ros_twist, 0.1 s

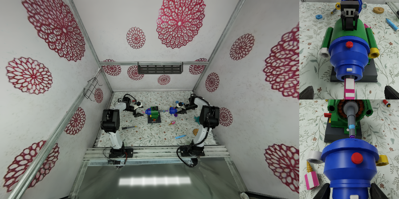R 352 -219 122, 5 83 -55, 99 2 11, 51. L 349 132 126, 3 -90 -43, -100 -3 0, 92. Camera -137 65 878, 65 -1 -76, -2 -100 0

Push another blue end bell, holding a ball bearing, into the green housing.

right_twist: {linear: {x: 0.000, y: 0.052, z: 0.002}, angular: {x: -0.02, y: -0.07, z: 0.05}}
right_gripper: {position: 0.010}
left_twist: {linear: {x: 0.000, y: 0.000, z: 0.000}, angular: {x: 0.00, y: 0.00, z: 0.00}}
left_gripper: {position: 0.093}
